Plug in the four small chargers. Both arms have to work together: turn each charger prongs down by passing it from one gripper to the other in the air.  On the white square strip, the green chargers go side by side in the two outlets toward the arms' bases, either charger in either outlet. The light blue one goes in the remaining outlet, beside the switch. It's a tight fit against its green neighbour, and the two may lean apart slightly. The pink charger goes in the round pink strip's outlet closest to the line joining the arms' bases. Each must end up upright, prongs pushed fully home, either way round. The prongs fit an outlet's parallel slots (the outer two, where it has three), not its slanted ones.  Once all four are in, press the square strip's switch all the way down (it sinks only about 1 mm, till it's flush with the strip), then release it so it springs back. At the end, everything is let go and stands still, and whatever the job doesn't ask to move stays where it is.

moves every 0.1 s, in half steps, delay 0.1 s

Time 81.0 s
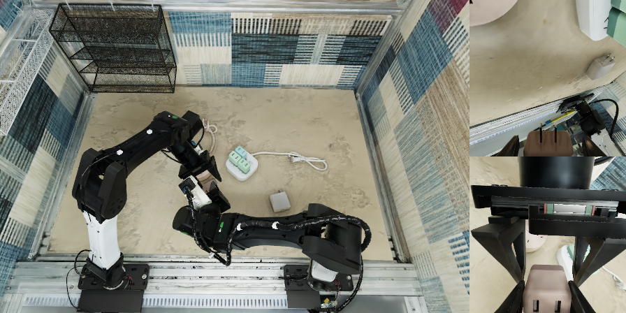C561 R484700337488543590583454533039 L488707339555572459583455531060

R515522491490498492490 L446470504498502506500
R526548478481494483490 L428480511503502503500
R528554475478492480490 L432490508506502502500
R515538489472498489490 L424500490505506504500
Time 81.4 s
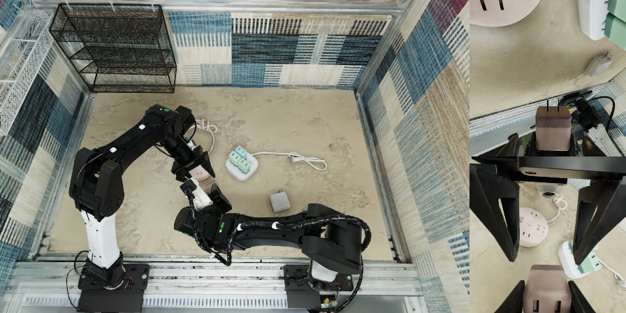C561 R486704336489547587581453536039 L482703342556572458583455534060

R499516508468506500490 L418506468505508504500
R488502519467512506490 L415508458502508505500
R479498524464514509490 L408508460504508506500
R483510519461512505490 L409510464505508504500
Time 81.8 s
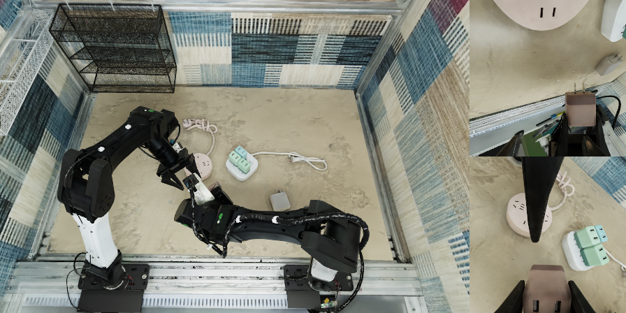C561 R487706338491559581582459539039 L471705339555572458583456534060

R488518514460510503490 L414514462504510506500
R489518517456512501490 L411514463506508502500
R484516517451512503490 L409516462507508499500
R487512510460510503490 L425510467505508498500
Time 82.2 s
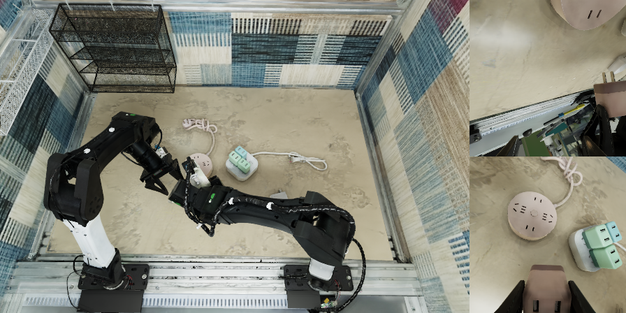C561 R484706343494572569587470539039 L458707336556572458583456535060

R490514509456512501490 L452504474504508500500
R490516509450512501490 L478498480504510502500
R479510526448514505490 L490498478503510503500
R481506535448518506490 L490496478501508503500
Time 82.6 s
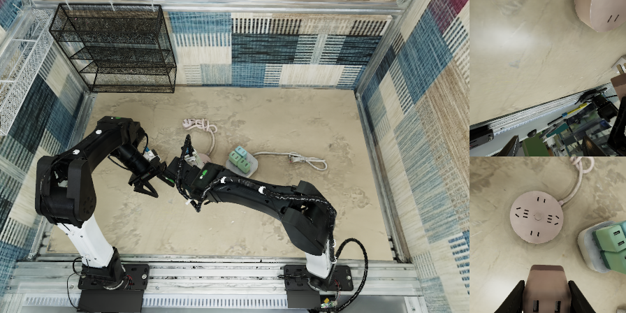C561 R480706349495583555591482536039 L452709335558571460581453534060

R484504532455516505490 L490496478500506504500
R483506521462512504490 L491496481500506504500
R485510509469506502490 L492496484500506504500
R487510501473504502490 L494498489
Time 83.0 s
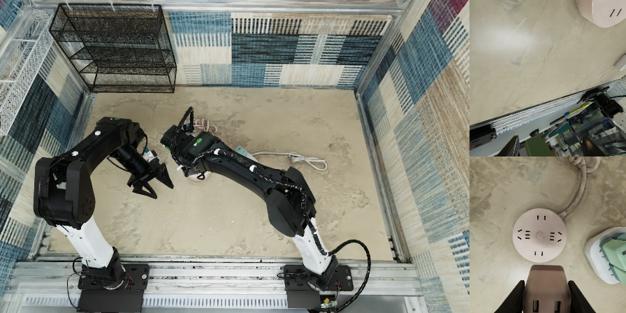C561 R476704359494591541596494528039 L451708334557572460582453532060

R494510493478502500490 L497502492
R496514494481502499490 L500502496
R499520497483502499490
R497522503486502498490
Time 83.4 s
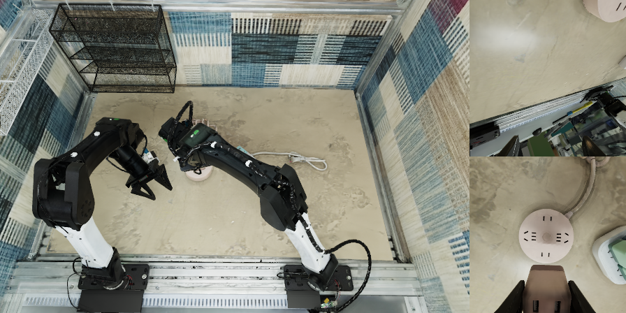C561 R474704360493594534596498527039 L450708333555573459583454531060

R497524503486502498490
R495520502486500498490
R494518500487500501490
R496516498487500499490
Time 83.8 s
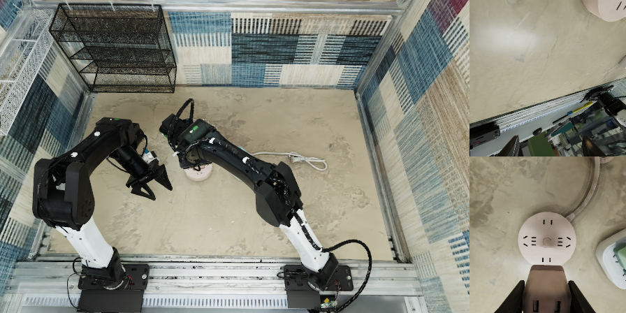C561 R473707362492595530597500525039 L450708333555573459584454530060

R498514495490500498490
R499510493492500499490
R500510489492498499490
R500508489493498497490
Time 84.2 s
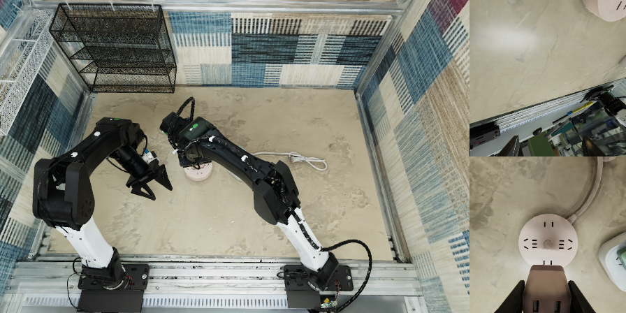C561 R473708363492596528597501524039 L450708333555573459584454530060

R501508492493498497490
R501508492493498497490
R500508494
R500506494
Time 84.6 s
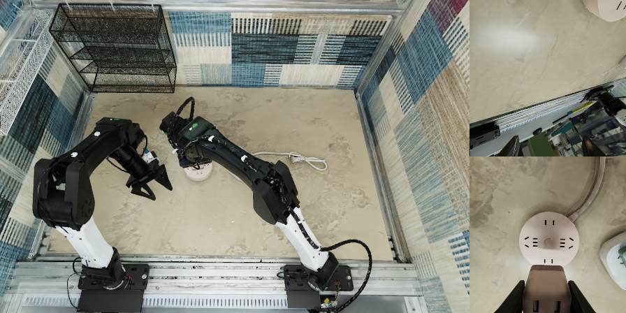C561 R473708362492596526597501524039 L450708333555573459584454530060

R502502496
hold
hold
hold
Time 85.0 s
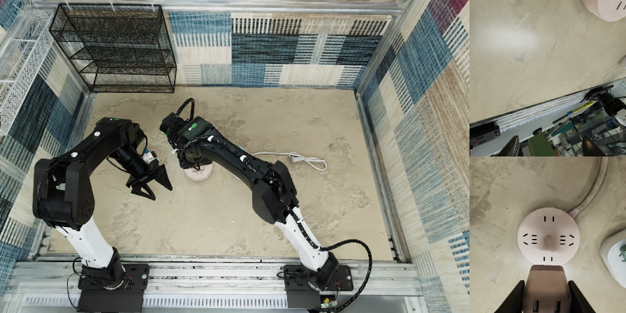C561 R473709362493597524597501524039 L450708333555573459584454530060

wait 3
R495498507504498502490
R491496511507498503490
R494506508504498500490
R498514504501498498490
R501522503500498496490
R502530501498498495490
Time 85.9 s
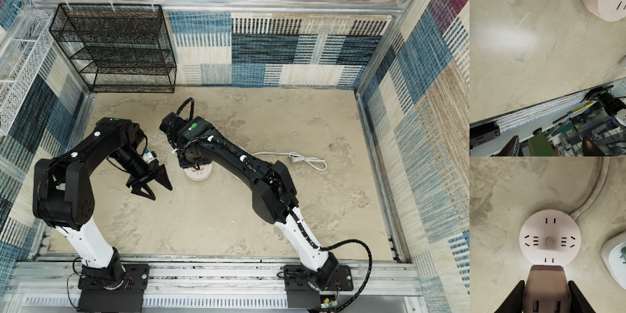C561 R472709362492597525597501525039 L450708333555573459584454530060

R502534501497498492490
R502536501497498492490
R502534501497498492490
R502524501
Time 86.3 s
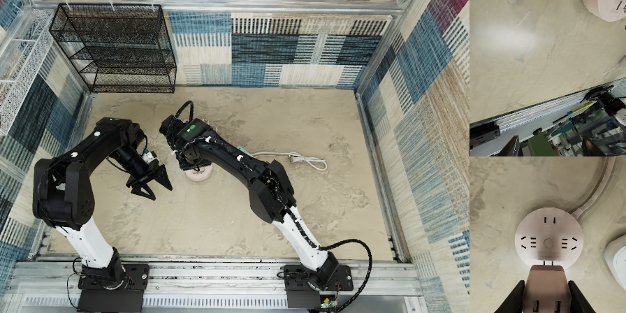C561 R473713362495597523597499525039 L450708333555573459584454530060

R502516501
R502514501500498496490
R502520501
R503526499498498495490
